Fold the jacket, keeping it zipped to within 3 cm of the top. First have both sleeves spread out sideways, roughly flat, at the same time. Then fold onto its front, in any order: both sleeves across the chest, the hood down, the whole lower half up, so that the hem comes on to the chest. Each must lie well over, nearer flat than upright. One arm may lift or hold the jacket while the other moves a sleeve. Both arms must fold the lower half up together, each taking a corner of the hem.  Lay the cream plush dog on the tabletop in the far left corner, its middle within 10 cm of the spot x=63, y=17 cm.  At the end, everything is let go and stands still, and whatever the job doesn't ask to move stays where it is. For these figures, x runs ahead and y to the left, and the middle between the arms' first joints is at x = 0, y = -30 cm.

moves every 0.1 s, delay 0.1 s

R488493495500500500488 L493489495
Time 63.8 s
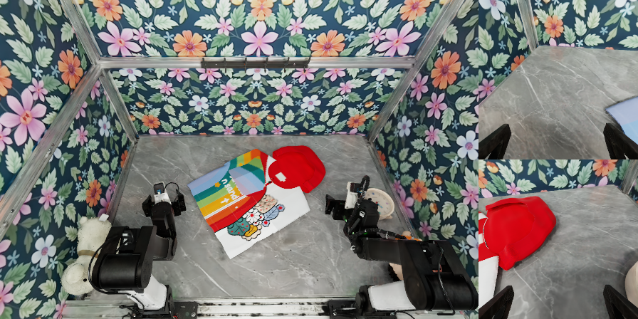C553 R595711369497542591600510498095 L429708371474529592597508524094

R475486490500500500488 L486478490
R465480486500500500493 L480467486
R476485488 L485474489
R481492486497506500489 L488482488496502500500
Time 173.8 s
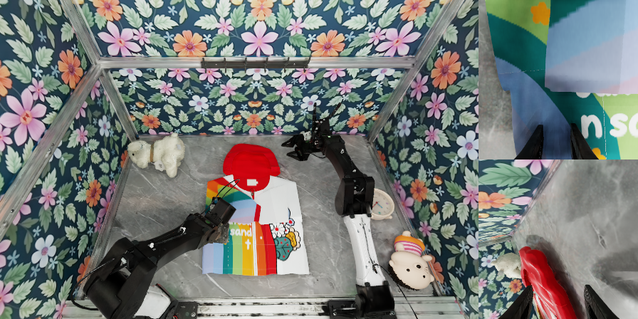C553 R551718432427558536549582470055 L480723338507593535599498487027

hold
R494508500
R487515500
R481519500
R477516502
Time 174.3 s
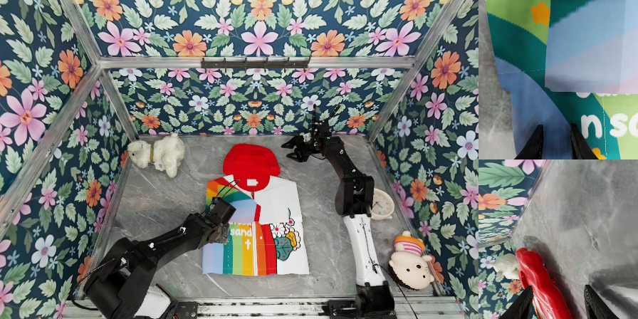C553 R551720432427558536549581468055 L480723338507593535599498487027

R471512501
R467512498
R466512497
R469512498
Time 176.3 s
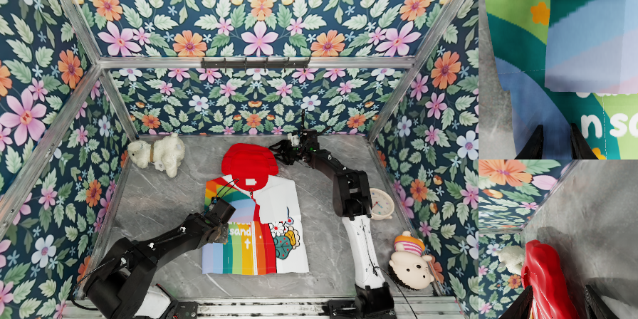C553 R536721431420543542543590490055 L480723338506593535599498488027

R493492497
R494492497
R494493497
R495494498 L501499502
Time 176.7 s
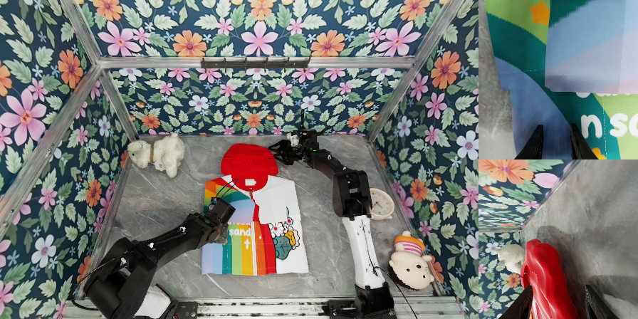C553 R535720431420543542544589491055 L479723337505594535599499488027

R497495499 L502499503
R497497499 L502498502
R498499499 L503498502
R498499499 L502499502
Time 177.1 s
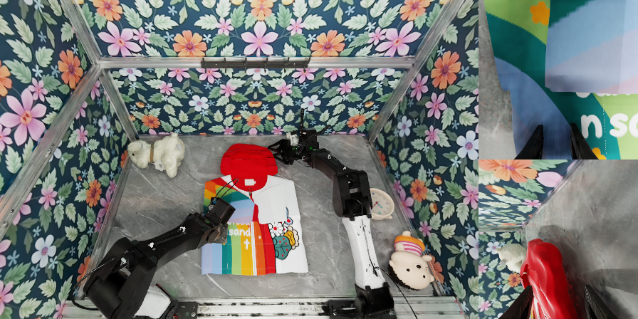C553 R535719430420543542544589492055 L479724337505594535599499489027

R498499499 L502498502
R498498500 L502499502
R498499500 L502498502
R499499500 L502499502
L503499502
L503499502
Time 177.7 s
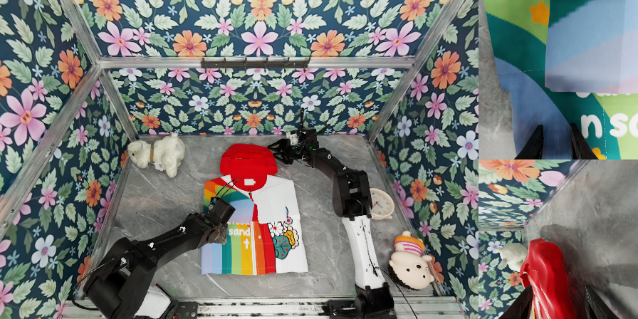C553 R534718430420543541544590492055 L479723337504594535599500489027

L503499501
L503499501
R500496496506496499500 L503499501
R500491493513492498500 L503499501
R500486490519488498500 L503499501
R500482489522485497500 L502499501
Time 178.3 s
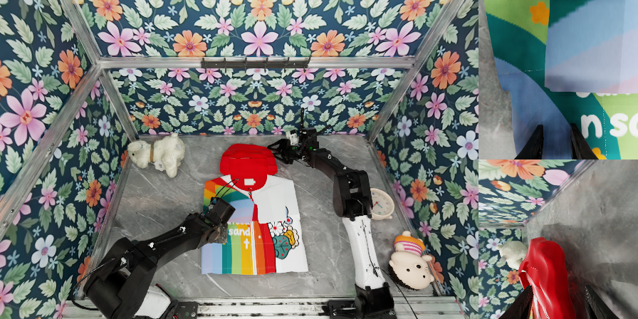C553 R534718430419542541545589496055 L479723337504594535599499489027

R501482489524484497500 L502499501
R508482495528487496500 L494502495497498503490
R513482496529489496500 L492503494497497503490
R515481498531490496500 L492503494497497503490
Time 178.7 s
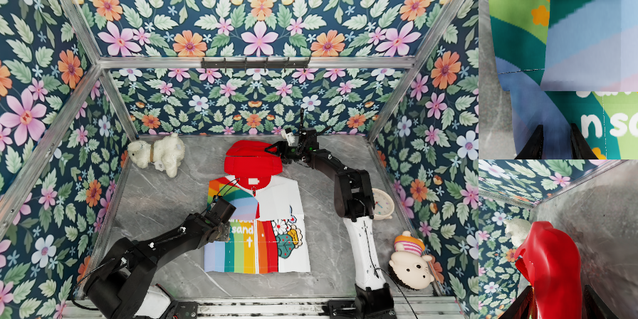C553 R529712423411534530542588522055 L482723339509592538599496486027

R516481499531491496500 L493503494497498503490
R518482500532492496500 L493503494497498503490
R520483499532493497500 L494502495497498502490
R520484498533494497500 L495501497498498502490
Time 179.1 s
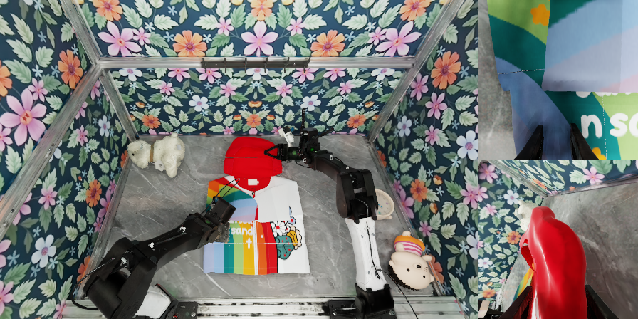C553 R528708418407529524537581545055 L481723338508593536599497486027

R520485498533494497500 L497500499
R519486498533494497500 L498499501
R520487497533495496500 L499499502
R521489496533496496500 L499500502
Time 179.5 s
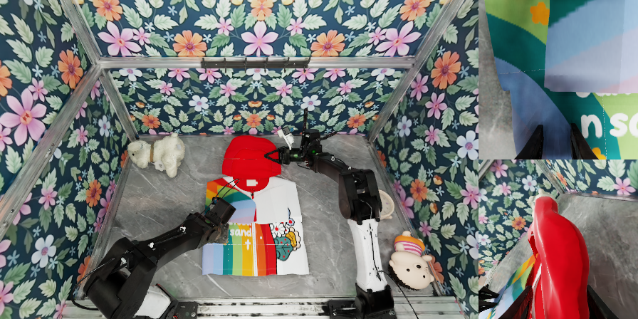C553 R527703412404522516526565571055 L480723337507594534599498487027

R522491495533497496500 L500500502
R521492496533497496500 L499500502
R521494495533498495500 L500500502
R521496495533498495500 L500499502
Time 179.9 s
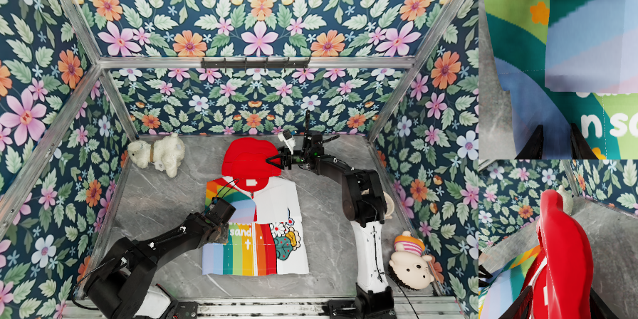C553 R527700405402518510517544588055 L480723337506594534599498487027

R521498494533499494500
R521500493533500494500
R521503493533501493500
R520505492533502493500
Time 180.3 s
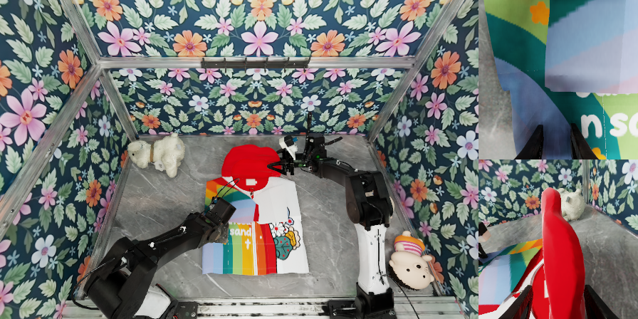C553 R527698399402517507510518598055 L480723337506594534599498488027

R518507493533502493500
R518509493533503493500
R518511495533503493500
R518512495533503493500
